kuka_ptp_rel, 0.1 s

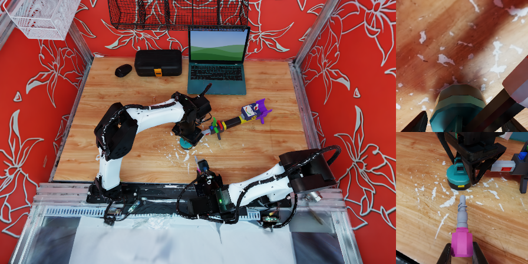R joints 104 83 33 -24 58 71, 82 -47 68, 79 33 -51, 39 -92 2, 21. L joints -49 115 86 -60 2 -14, 237 11 40, -2 -2 -100, -58 -81 3, 78. Camera -154 -33 869, 46 0 -89, 2 -100 1

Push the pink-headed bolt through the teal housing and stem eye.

R: GRIP(16.3)
L: PTP_REL {A1 0.52, A2 -2.24, A3 -0.82, A4 0.75, A5 0.62, A6 1.89}
L: GRIP(78.4)
